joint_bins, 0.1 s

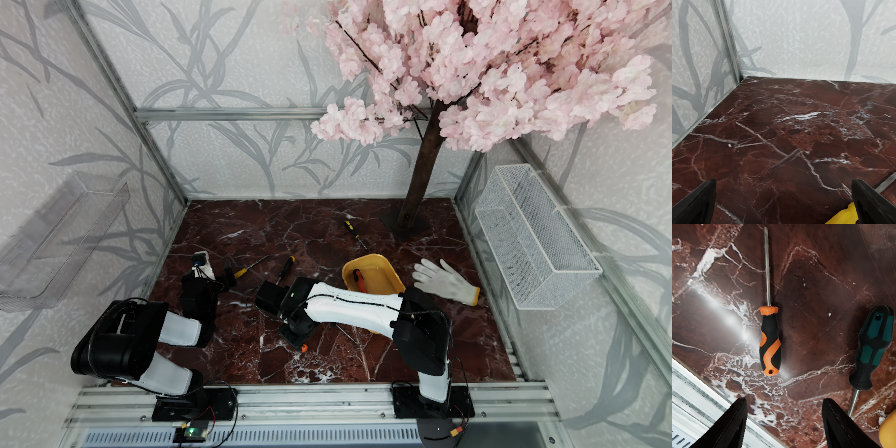R joints 67 107 85 -62 3 17, 153 33 93, 8 7 -99, 77 -64 2, 53. L joints -3 89 12 64 -16 -2, 359 330 100, 95 22 -23, 22 -98 -3, 95. Camera -125 -58 884, 64 0 -77, -1 -100 0

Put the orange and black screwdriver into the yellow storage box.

128 129 128 129 128 127 143 128 128 128 128 128 128 255
